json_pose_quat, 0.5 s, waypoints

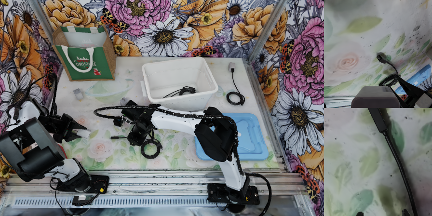R 189 122 41, -4 37 -93, 94 -29 -16, 34. L 181 334 108, 22 -60 -77, 78 -37 51, 34. Camera -162 -7 844, 55 2 -83, 6 -100 2
{"right": {"position": [0.189, 0.122, 0.041], "rotation": [0.166, -0.797, -0.573, -0.093], "gripper": 0.034}, "left": {"position": [0.181, 0.334, 0.108], "rotation": [0.337, 0.825, 0.451, -0.048], "gripper": 0.034}}

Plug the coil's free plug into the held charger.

{"right": {"position": [0.208, 0.158, 0.070], "rotation": [0.248, -0.666, -0.672, -0.205]}, "left": {"gripper": 0.000}}
